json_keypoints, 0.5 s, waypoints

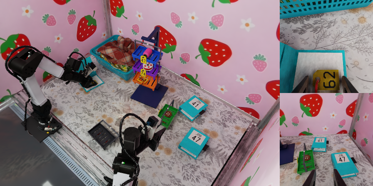R 252 -273 228, 98 -9 -17, -10 -100 0, 29. L 355 324 24, 68 -14 -72, -20 -98 0, 54. Camera -173 -534 1025, 49 43 -76, 65 -76 -1
{"right": {"points": [134.4, -262.2, 248.2, 254.5, -249.0, 227.7, 249.8, -297.9, 227.8]}, "left": {"points": [273.6, 340.6, 110.6, 348.1, 287.9, 24.4, 362.7, 360.3, 24.4]}}

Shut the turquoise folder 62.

{"right": {"points": [134.4, -262.2, 248.4, 254.5, -248.5, 227.8, 249.7, -298.3, 227.8]}, "left": {"points": [247.0, 343.9, 149.6, 320.7, 291.3, 62.8, 335.8, 362.8, 63.0]}}
